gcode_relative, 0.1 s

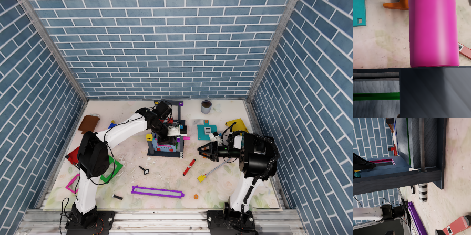R 297 -199 77, 16 95 -26, -6 -25 -97, 37. L 331 -60 119, -5 -51 -86, -100 9 0, 22. Camera -120 -86 875, 63 1 -78, 0 -100 -2

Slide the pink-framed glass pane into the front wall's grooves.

T1 G91 G1 X0.0 Y0.0 Z0.0 A0.0 B0.0 C0.0 S37.7
T2 G91 G1 X-0.9 Y6.5 Z12.5 A0.0 B0.0 C0.0 S23.6
